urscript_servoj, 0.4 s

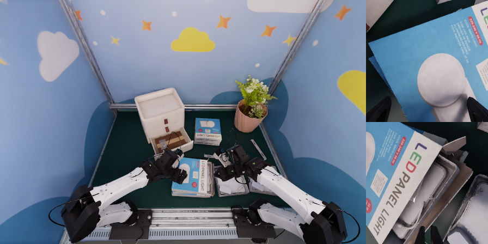R joints 30 61 43 -46 -23 11, 176 -128 125, 15 54 -83, 44 -79 -43, 8. L joints -46 68 41 -28 7 -19, 195 72 111, 31 -48 -82, -54 -80 26, 92. Camera -127 59 897, 65 -1 -76, 0 -100 1
servoj([0.5168, 1.0647, 0.7425, -0.8027, -0.4045, 0.1877]) # right
rq_move(232) # right
servoj([-0.8094, 1.1880, 0.7172, -0.4870, 0.1152, -0.3355]) # left
rq_move(2) # left

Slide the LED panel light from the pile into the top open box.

servoj([0.3385, 1.0356, 0.5804, -0.6253, -0.7223, -0.1728]) # right
rq_move(251) # right
servoj([-0.8068, 1.2147, 0.6892, -0.5346, 0.0945, -0.3245]) # left
rq_move(0) # left
